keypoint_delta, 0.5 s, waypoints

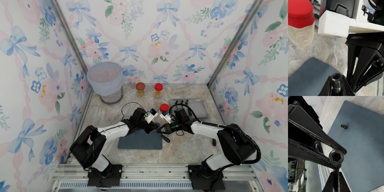R 105 794 336, -88 46 -9, 38 81 44, 10. L 82 783 369, 79 58 20, 47 -37 -80, 15. Camera 901, 0 78 63, 100 -1 0

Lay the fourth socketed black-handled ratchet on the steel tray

R500500500503508504495491495 L501498501495502514510491490
